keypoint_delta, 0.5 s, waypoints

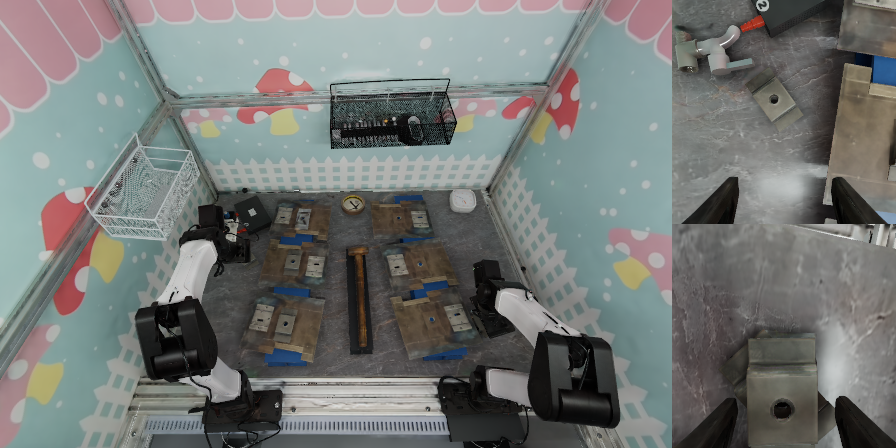R 435 865 303, 41 91 7, 20 -1 -98, 69. L -320 766 471, -1 91 41, 100 0 4, 67. Camera 906, -2 80 61, 100 2 0

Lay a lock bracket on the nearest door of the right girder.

R500500500505500474495500525 L500500500504500501495500500
